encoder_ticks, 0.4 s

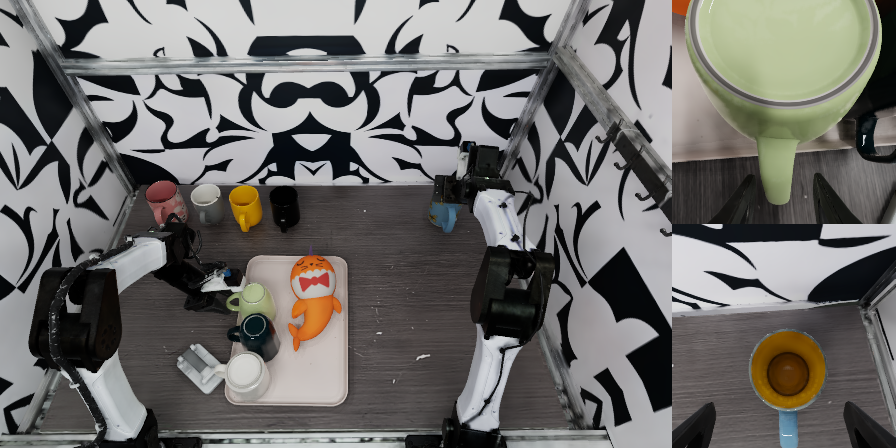R joints -8 120 106 -31 -5 -4, 573 -379 167, 71 -2 -71, -4 -100 -2, 93. L joints -3 108 70 -54 34 93, 315 192 50, -8 -56 -82, -99 10 3, 44. Camera -118 -64 897, 62 -1 -78, -1 -100 0
1952,3418,3249,1696,1989,2001,93,2016,3279,2849,1431,2433,3106,44

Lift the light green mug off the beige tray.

1949,3423,3265,1696,1998,1996,94,2008,3283,2850,1441,2433,3110,44
